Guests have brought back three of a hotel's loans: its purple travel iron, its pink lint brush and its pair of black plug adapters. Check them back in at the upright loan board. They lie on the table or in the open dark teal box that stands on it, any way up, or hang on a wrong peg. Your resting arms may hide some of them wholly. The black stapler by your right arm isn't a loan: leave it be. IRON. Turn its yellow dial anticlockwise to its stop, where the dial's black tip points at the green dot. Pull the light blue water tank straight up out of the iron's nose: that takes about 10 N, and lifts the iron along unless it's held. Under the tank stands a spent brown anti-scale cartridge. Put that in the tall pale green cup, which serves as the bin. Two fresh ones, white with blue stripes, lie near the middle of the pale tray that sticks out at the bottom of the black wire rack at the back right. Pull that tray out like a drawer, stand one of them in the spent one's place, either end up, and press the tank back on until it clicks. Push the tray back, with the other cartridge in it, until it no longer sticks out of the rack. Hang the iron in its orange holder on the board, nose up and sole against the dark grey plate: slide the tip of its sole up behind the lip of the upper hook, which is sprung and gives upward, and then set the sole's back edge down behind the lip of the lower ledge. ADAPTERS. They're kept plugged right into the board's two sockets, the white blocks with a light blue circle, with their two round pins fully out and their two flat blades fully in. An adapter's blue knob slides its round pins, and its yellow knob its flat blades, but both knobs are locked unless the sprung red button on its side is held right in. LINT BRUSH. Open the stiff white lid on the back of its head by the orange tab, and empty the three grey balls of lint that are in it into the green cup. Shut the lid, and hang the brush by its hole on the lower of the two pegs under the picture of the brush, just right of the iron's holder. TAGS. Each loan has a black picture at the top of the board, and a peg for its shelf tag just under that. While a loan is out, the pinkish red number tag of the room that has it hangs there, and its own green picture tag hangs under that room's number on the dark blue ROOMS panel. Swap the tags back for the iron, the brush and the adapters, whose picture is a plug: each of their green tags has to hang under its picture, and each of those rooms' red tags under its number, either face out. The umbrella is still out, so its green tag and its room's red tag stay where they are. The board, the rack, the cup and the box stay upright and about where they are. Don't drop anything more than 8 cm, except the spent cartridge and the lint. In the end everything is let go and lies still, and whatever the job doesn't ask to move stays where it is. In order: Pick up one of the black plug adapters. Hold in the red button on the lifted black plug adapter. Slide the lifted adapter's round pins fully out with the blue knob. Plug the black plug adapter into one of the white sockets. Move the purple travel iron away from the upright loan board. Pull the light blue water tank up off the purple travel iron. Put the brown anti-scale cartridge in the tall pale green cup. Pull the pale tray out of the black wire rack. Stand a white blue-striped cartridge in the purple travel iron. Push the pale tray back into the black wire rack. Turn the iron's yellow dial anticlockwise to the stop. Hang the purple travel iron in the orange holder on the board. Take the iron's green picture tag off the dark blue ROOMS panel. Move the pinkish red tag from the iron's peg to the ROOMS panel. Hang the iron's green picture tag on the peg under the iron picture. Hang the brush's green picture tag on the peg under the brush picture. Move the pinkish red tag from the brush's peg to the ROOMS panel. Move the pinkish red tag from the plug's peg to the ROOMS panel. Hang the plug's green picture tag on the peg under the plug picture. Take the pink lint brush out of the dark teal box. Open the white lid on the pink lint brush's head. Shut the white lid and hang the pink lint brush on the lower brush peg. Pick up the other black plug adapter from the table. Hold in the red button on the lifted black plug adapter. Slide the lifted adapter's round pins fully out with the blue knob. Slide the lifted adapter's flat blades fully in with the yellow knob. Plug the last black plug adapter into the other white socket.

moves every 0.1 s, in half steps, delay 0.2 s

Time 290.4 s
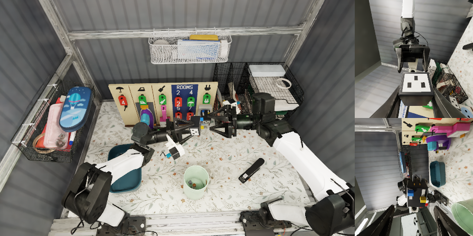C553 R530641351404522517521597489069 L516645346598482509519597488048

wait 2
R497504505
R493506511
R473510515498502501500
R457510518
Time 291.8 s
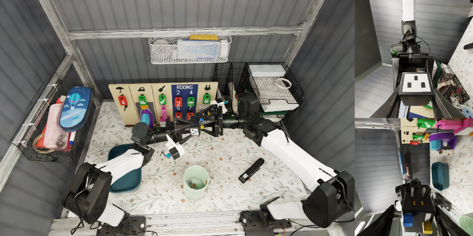C553 R518643353404522516520597490069 L516644346598481509520597489048

R502514499494500500494
R500514497
R500514497
R500512497
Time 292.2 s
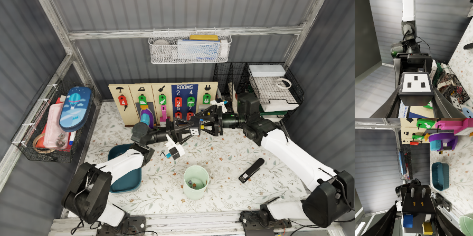C553 R518644354404522516520597489060 L516644346598481509520597489048

R502508499499500498493
R502502499500500500493
hold
hold
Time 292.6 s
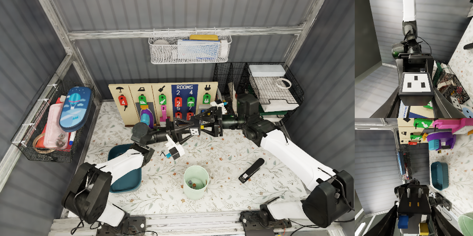C553 R518645353404523516521597488054 L516644346598481509520597489048

hold
hold
R500496500500500500460
R500498500500500500460
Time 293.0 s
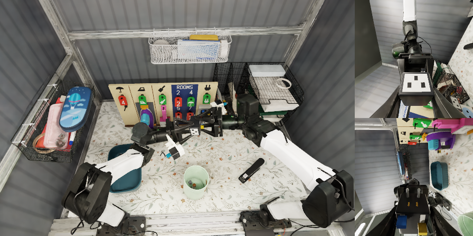C553 R518646353404523516521597487054 L516644346598481509520597489048

R502500499500500500460
R502498499500500500460
R502498499500500500460
R500498497
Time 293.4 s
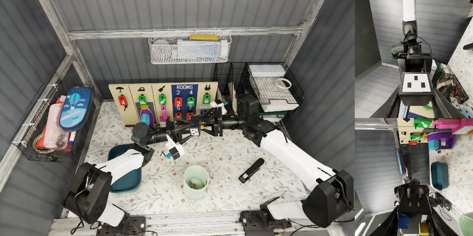C553 R518645353404522516521597488047 L516645346598481509520597488048

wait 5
L500500500500500500518
L500500500500500500518
L500498497500500500516
R500496500 L502504496
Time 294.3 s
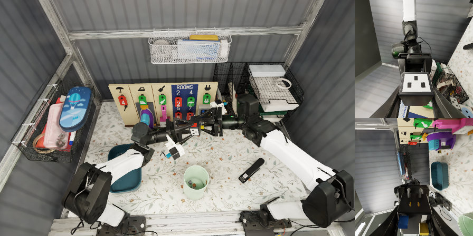C553 R518646353404523516521597487047 L516644346598480509521597490064

R500496500 L486506493497504503500
R500496500 L471508491497506500500
L448514494483504496500
L430518504469502492500
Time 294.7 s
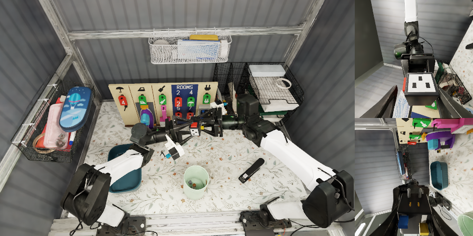C553 R518646353404523516521597487047 L515643345597480509521597490064

R501502504502500499490 L448526523435498482500
R501504504503502497490 L477532538407498471500
R509518523513510484490 L502542548388496467500
R518530540524518472490 L509558560375496464500
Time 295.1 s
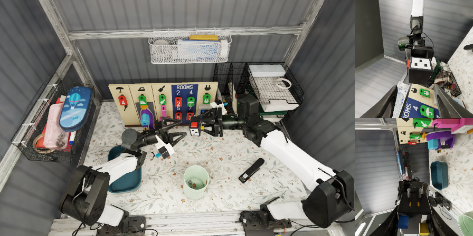C553 R518646353404523516521597487047 L505645348595475518529591471064

R534540574539530454490 L511566562372494464500
R544540601554540441490 L509568563371492465500
R548538622564546433490 L511572562371492465500
R555544629565550429490 L512580561369492467500
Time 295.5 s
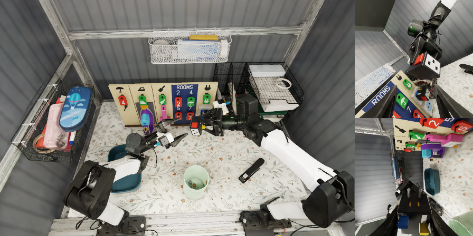C553 R522649360411534531535594498047 L506651355590473536544556430064

R552546626563550428490 L512588558368492468500
R546542619559546431490 L514592556366492469500
R532526596550536447490 L517582554375492470500
R521516574539526462490 L517566551386492471500
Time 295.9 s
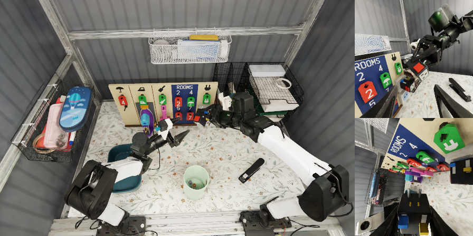C553 R528658375435548559565575511047 L507660362584484552553499415064

R512508548523514478490 L533540551418494478500
R501506528512506490490 L547528552447498487500
R497508518506502495490 L556524544471502496500
R495508515 L554522536484506500500
